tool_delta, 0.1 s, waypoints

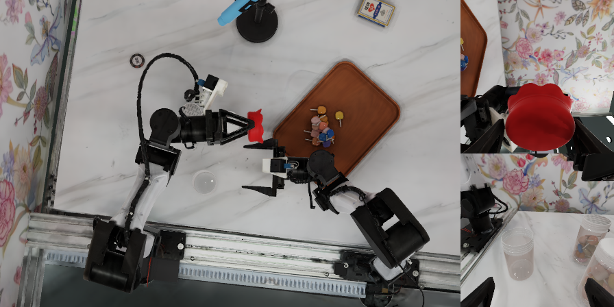R 57 1217 81, -99 9 4, 4 -2 100, 93. L 48 1074 158, 100 0 4, 0 -100 0, 70. Camera 1333, 1 100 9, 100 -1 0

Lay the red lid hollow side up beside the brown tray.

R522514467493500503501 L499500500500501500459
